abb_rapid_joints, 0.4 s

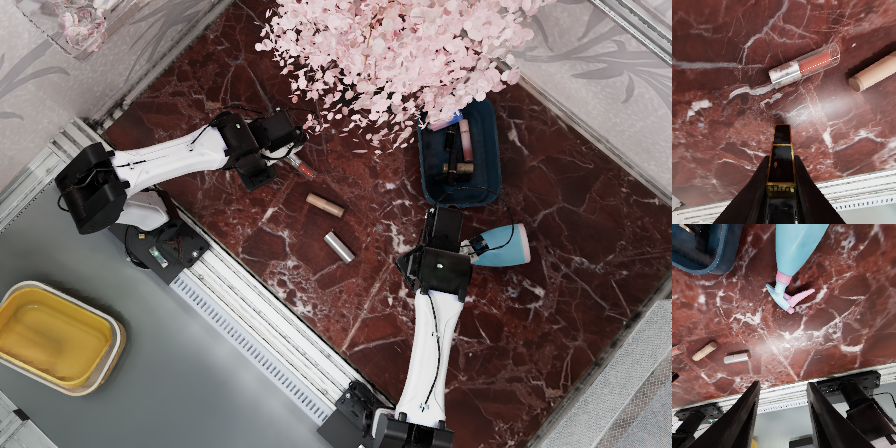R joints 31 94 90 -85 1 48, 252 -161 188, 3 -1 -100, -30 -95 0, 50. L joints -20 79 51 -59 -1 -1, 212 228 74, 4 1 -100, -32 -95 -2, 22. Camera 83 -92 1336, 12 10 -99, 67 -74 1
T_ROB_R: MoveAbsJ [31.0,93.5,89.9,-85.0,1.4,47.7], vmax, fine, tool0;
T_ROB_R: g_MoveTo 50.4;
T_ROB_L: MoveAbsJ [-20.1,79.4,51.0,-59.2,-0.7,-1.4], vmax, fine, tool0;
T_ROB_L: g_MoveTo 22.0;

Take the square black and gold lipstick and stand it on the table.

T_ROB_R: MoveAbsJ [31.0,93.5,89.7,-84.7,2.1,47.6], vmax, fine, tool0;
T_ROB_L: MoveAbsJ [-19.6,81.0,48.4,-58.2,0.0,-0.4], vmax, fine, tool0;
T_ROB_L: g_MoveTo 0.0;
